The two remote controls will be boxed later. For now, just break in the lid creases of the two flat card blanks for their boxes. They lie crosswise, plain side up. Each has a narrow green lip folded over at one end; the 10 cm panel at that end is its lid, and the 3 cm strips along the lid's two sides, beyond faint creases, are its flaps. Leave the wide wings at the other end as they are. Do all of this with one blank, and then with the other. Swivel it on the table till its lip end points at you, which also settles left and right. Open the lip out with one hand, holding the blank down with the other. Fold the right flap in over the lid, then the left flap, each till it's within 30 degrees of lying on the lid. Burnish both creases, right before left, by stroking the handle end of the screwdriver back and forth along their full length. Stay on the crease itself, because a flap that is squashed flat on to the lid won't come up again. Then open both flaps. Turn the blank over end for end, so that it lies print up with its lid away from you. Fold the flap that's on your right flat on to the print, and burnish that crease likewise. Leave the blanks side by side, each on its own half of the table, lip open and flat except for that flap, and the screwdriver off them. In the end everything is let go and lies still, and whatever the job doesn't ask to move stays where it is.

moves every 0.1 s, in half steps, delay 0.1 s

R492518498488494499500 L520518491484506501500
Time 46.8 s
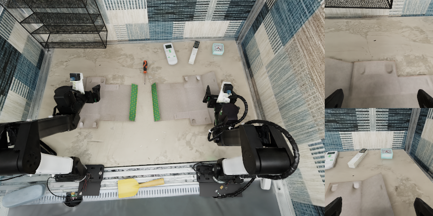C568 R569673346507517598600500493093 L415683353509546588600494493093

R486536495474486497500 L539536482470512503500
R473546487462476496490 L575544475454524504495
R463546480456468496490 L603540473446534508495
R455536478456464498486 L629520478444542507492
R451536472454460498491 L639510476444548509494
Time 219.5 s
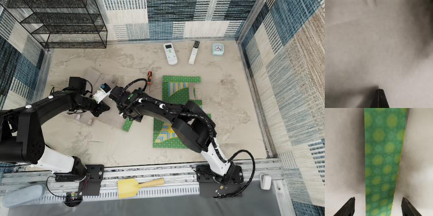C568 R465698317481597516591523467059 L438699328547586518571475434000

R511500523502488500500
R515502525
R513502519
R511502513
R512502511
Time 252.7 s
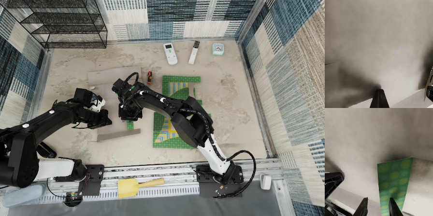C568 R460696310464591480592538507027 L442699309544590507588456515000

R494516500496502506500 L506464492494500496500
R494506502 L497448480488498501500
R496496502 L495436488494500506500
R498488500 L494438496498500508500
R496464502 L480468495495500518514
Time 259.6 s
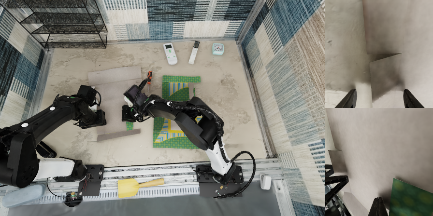C568 R455699313434574489573567511000 L429700307507600501598492518059

R578608453482504457500 L534506500503502470500
R576608453482504455500 L546498510505506468500
R576606453482504457500 L559488519510510466500
R578608451482504457500 L555486516509510470500
R576606453482504457500 L551482512507510472500
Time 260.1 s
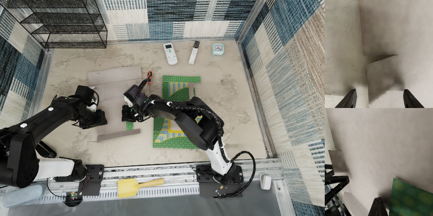C568 R455699313434574489573567511000 L432699308516599503597484519059

R578608453482504455500 L534476506505508480500
R578608453482504455500 L522472501503506488500
R576606453482504457500 L524466501503504488500
R578606453482504455500 L530460505505504486500
R578608453482504455500 L534458506507502482500
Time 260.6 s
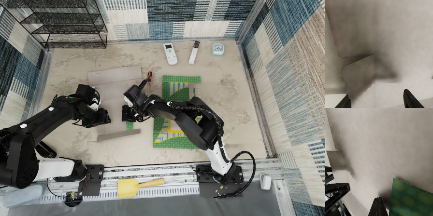C568 R455699313434574489573567511000 L435697309522597503596478517059

R578608453482504457500 L536458508507502480500
R578606453482504457500 L534468502505502474492
R578608453482504455500 L534476498505504468492
R578608453482504455500 L536482502510506458485
R576606453482504457500 L536486504512510450489
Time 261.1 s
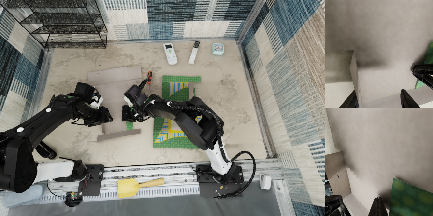C568 R455699313434574489573567511000 L440694309534594504593466516047

R578606453482504455500 L528496505516508447484
R576608453482504455500 L524500507518508445489
R562590459486502463500 L516512501514506459490
R546570464487502471500 L508520498507504472495
R513514477496498492500 L510518492503504484500
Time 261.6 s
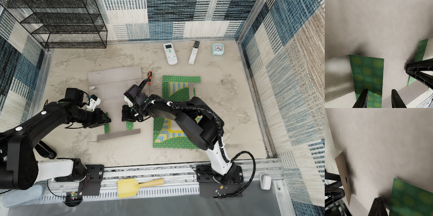C568 R455699313434574489573567511000 L440696309554584509582445516027

R480458491503494512500 L511514488500504490500
R497454486500496500500 L510504492502504494500
R515448481496500490500 L508502496502504496500
R513428487502496494500 L506498494
R508410494508494500500 L506492492498504496500
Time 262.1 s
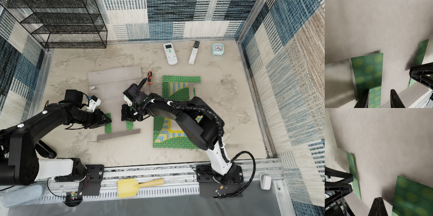C568 R456696312436575487575566510000 L440697309556582510581443517027

R520426499524478507514 L507474480492504496500
R538452498536462512507 L505454468486504495500
R576472501548444512510 L505426488496502498500
R608486505557430513500 L504404510508498500500
R626482512561426515515 L507424558528490509500
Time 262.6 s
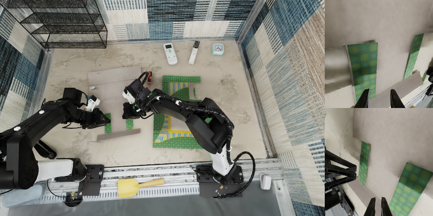C568 R467690315435575488565563543014 L440688310555583510581444517027

R630474508561422517510 L510456593537480520500
R626472502559424517515 L534472624553474530504
R622474495555424516510 L553464657568468537500
R621480489551428514514 L576450670580474542506
R617484485547428514509 L584440676586476544500
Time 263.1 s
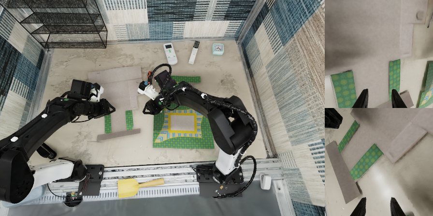C568 R489687323433574489539546580035 L449685325537587533590458508031

R611482489547432514513 L590436672586480546506
R602480493545432514509 L593434666586484546505
R601482490543434514513 L597430661584486544506
R597482488539436516508 L601428657584488542500
R592480492535442516512 L608446647577492533505
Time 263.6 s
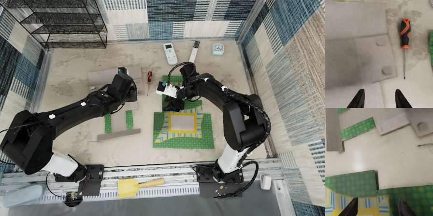C568 R511685329433574489506519598055 L472683350512573567599487496040

R588484492531448513508 L610464639571496525500
R572490491522460511509 L573506613547498514500
R560494491514470509505 L538538592530498505500
R540490490506480508505 L509536560516498501500
R527486489500490506500 L498526544510496498500
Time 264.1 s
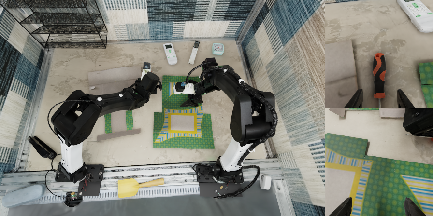C568 R527683336433574492485496599068 L486694367504561579600502493043

R507490476492496506500 L503490528512498495500
R495496468484500505500 L515466517512502493500
R492500464482500505500 L517458515514502493500
R494500466482502503500 L513462515512502495500
R494500466482502503500 L511462517512500495500
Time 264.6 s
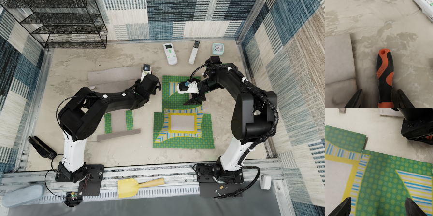C568 R528682337432573494483493598069 L485697368503561579600503494043

R496500466482502503500 L511462517512500495500
R496500466482502503500 L511462517512500495500
R496500466482502503500 L511462517512500495500
R495500468484502503500 L511462517512500495500
R495500474486500503500 L509466514510500494500
R497498484492500502500 L506472508508500496500
R496496494 L504480504
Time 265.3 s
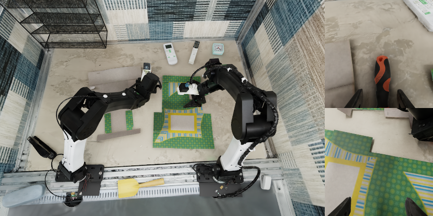C568 R528683333431571488484500599069 L486695370504558581600501494043

L502484502
L500488500
L500490500
L500496498
hold
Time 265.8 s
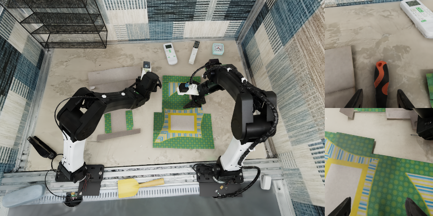C568 R528683333431571488484501599069 L486692370505556582600500494043

L500506498
L498506498
L498506498
L498506498
L498506498
L498506498
L498506498
L498506498
L502524490498502502500
L509542482496504502500
L503554484
L494562492496500502500
L488560495
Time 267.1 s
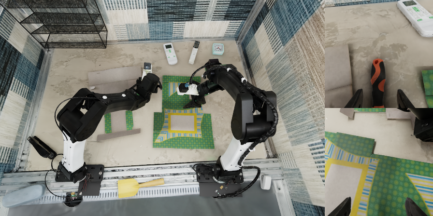C568 R528683333431571488483501599069 L487694369506555583600499493043

L488558495494500504500
L492544496494500504500
L498530502496500502500
L500528502
L498528502
L498530502
L498530502
L500530500
L500528500
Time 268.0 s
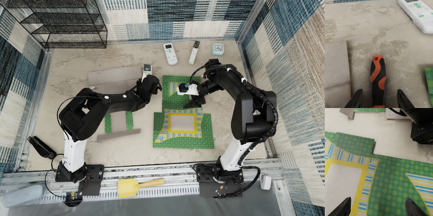C568 R528683333431571488483501599069 L487696369506556583600500493043

L500526502
L500516502
L502504504
L500500502
hold
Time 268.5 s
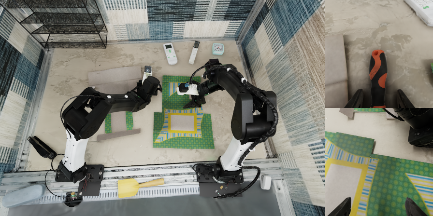C568 R528683333431571488483501599070 L487699369505557582600501493043

hold
hold
hold
hold
L498510498500500500471
L496518496500500502471
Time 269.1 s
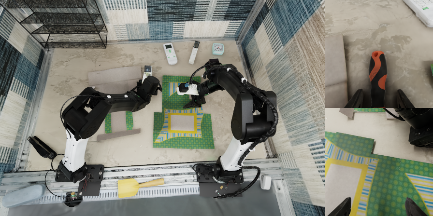C568 R527683333431571488483501599070 L487699369506557582600500493031

L498514498500500502470
L498510498498500502483
L498496498500500502484
L502484502500500500484
L498480498498500502490
L496476492494500506490
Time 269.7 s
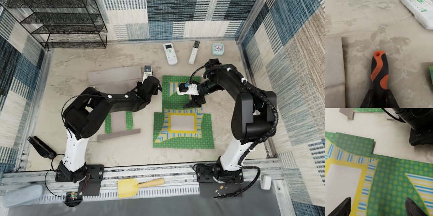C568 R527682333431571488483500599070 L488699370507556583600499493017

L496450490494500506490
L499424486496500504490
L486430459490494502490
L477440441486488497490
L470442417473472487490
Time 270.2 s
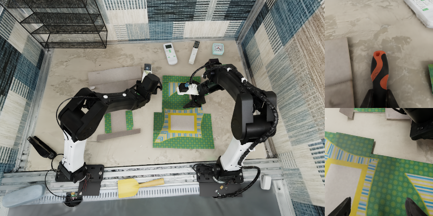C568 R527682333431571488483500599070 L486693367504560580600501494017

L463450392459458480490
L449460390445442472490
L441464397439432465490
R498502504 L443470397434426459490
R494504508500502500500 L445478387426424459490
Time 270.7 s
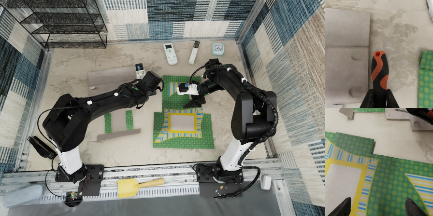C568 R527682333431571488483500599070 L482686353498580560595483525017

R475506521498506500500 L455472384424424455490
R461510532496512498500 L465458384424426453490
R424514549492514498500 L471450387426428449490
R395526559488516497500 L475444391426430449490
R373538562486514497500 L471454389424432451490
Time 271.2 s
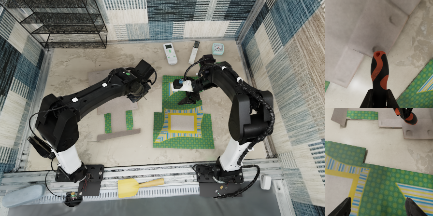C568 R513680340430571490485498599070 L477681338511597521563477574017

R367546560484512495500 L469462384420434452490
R367548558484512493500 L469464390424438455490
R369546560484510491500 L469466398428442457490
R377548555486508489500 L470482415441452465490
R388550549486508489500 L475498431453460472490
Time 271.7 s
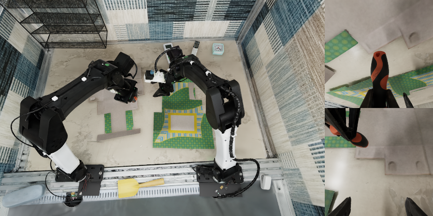C568 R486683350430571488484501599070 L471678330534594497529492595017

R406550540488506489500 L489518439467478486490
R420548536490506492500 L502532450478494497490
R436556535494504496500 L504514462488500501490
R448564534498504498500 L497502468488500503490
R479572523496504496500 L493498468488500503490
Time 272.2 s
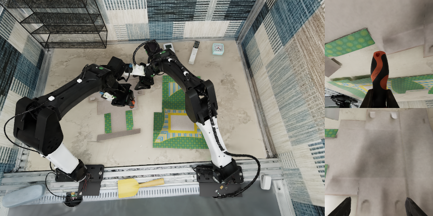C568 R467686359430570489483498598070 L470682327539592493522498598017

R501574512494506494500 L492498466486498503490
R510556508494506494500 L492500466486498503490
R510540510496506496500 L492500466486498503490
R507532512498506496500 L492500466486500503490
R507532512498506496500 L492500466486500503490
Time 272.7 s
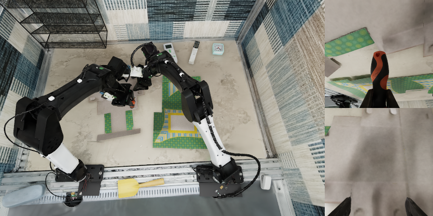C568 R466690359430571488483500599070 L470682327539592493521498598017

R507532512498504496500 L492500466486500503490
R507532512 L493500470488500503490
R507532512 L495498478492500502490
R507532512 L499496486
R506526510 L500494494
